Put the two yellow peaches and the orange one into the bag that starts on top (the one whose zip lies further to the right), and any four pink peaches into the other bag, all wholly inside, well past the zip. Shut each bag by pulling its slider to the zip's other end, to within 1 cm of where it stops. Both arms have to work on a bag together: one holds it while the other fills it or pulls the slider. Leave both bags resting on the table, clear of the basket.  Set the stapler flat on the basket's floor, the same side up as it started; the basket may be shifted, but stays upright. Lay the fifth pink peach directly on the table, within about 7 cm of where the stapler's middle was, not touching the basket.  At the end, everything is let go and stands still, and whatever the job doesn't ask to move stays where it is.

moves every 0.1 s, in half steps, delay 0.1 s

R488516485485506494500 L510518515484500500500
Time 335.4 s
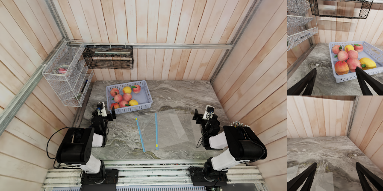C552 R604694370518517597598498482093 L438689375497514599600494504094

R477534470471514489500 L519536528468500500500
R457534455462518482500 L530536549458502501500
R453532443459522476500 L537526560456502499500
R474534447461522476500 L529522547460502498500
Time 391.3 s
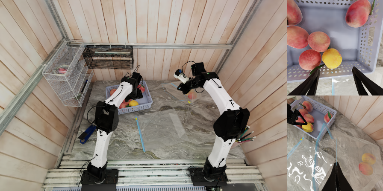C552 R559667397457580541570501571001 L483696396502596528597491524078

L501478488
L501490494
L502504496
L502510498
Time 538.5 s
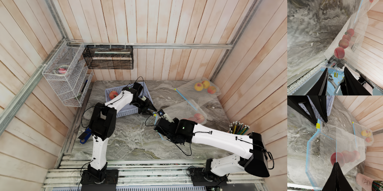C552 R541677337510572568580453538001 L519690363579557479561427530039

hold
L500502500500500500461
L500502500500500500461
L500502500498500500483
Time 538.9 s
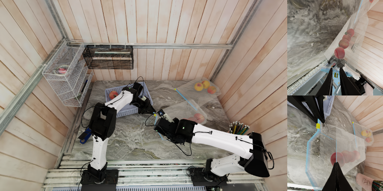C552 R542677337512573568579452539001 L520689363580556479560425527002

R492498503 L498508502496498504500
R492496503 L496508500494496505500
R492496503 L496508500494498505500
R492496503 L498508500494498505499
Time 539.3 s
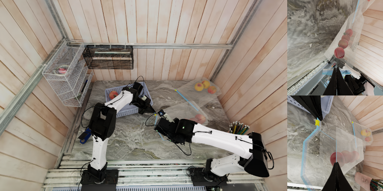C552 R542678337512573568578452539001 L520689363580556479560425527002

R492496503 L498508500494498505499
R492496503 L498508500496498504499
R492498503 L498510498496498504499
R492498503 L498510498496498502499
R492498503 L500508498
R494498503 L500508498
R494498503 L500508498
R494498503 L500508498
R494498503 L500508498
R494498503 L500508498
R494498503500500504521 L500506498
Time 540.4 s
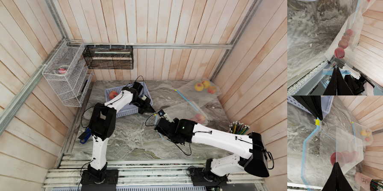C552 R542677337512573568578452539001 L520689363580556480560425528002

R494498503500500504521 L500508498
R498500500500500502515 L500506498
R521508490493500489500 L500504496
R531512486490500483500
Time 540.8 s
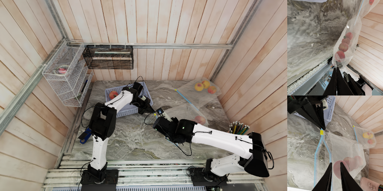C552 R537676339504570571583458537021 L519690363579558480561427532002

R533512486490500483500 L502496498504504498499
R520488482492500483500 L502494500504504498499
R504462479496502482500 L502496500
R474458499510496485500 L502496500
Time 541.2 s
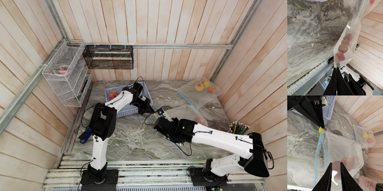C552 R537673338506571570582457538021 L519690363579558480561427531002

R454476519524490483500 L502496500
R472504523522492479500 L502494500
R462514536530488477509 L502494500
R453522544537486474509 L502494500
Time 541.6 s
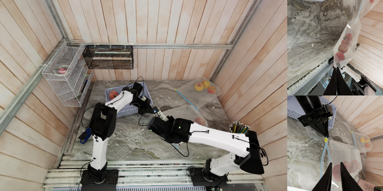C552 R529669340503564577580453537025 L519690363579558479561427530002

R464524536531488474505 L502494502
R462526534531488474505 L502494502
R462518534534488478505 L502496502
R462518534534490478500 L500496502
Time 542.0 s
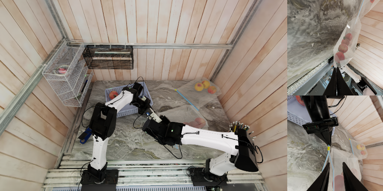C552 R522672345501552586573442534034 L519690363579558479561427530002

R473528527526492477506 L500496502
R484530520518494478506 L500496502
R493530513512496479500 L500496502
R499532510510498481500 L500496502
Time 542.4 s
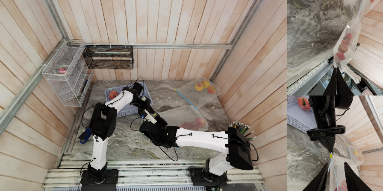C552 R518675348499543590568434532039 L519690363579558479561427530002

R501534508508498479500
R505538506506498479500
R505536506506500479500
R505536506504500479500
